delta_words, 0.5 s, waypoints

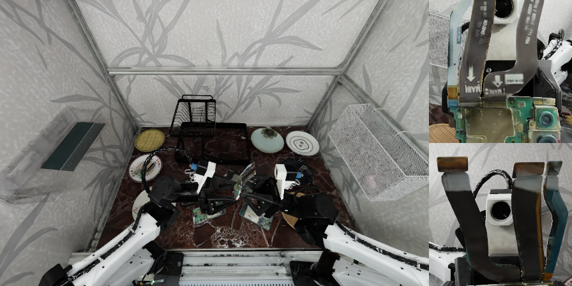R 83 432 202, -91 -35 21, 11 30 95, 59. L 52 460 197, 99 -15 -6, -10 -31 -95, 60. Camera 795, 0 77 64, 100 0 0

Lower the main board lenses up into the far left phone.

R left 2 down 5 tipnear 1 tipright 1 open 19 L left 1 up 1 away 1 ccw 1 close 6
